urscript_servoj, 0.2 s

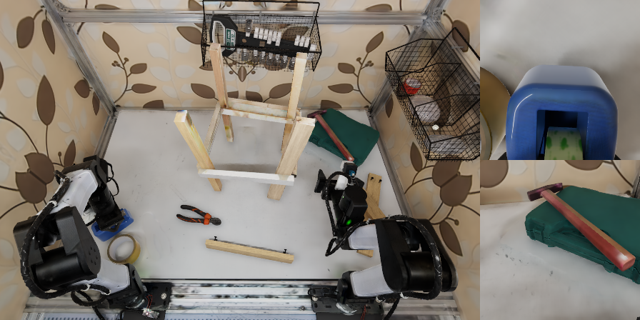R joints 2 87 13 59 6 3, 361 -310 101, 96 -7 -25, -8 -100 -4, 93. L joints 20 87 56 -65 -11 -110, 200 410 67, -14 15 -98, 77 63 -2, 53. Camera -98 -1 873, 55 1 -83, 2 -100 0
servoj([0.0289, 1.5104, 0.2225, 1.0356, 0.0973, 0.0524]) # right
rq_move(0) # right
servoj([0.3529, 1.5163, 0.9705, -1.1259, -0.1929, -1.9164]) # left
rq_move(109) # left

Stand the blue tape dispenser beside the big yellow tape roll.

servoj([0.3580, 1.5125, 0.9521, -1.1125, -0.2557, -1.9228]) # left
rq_move(217) # left
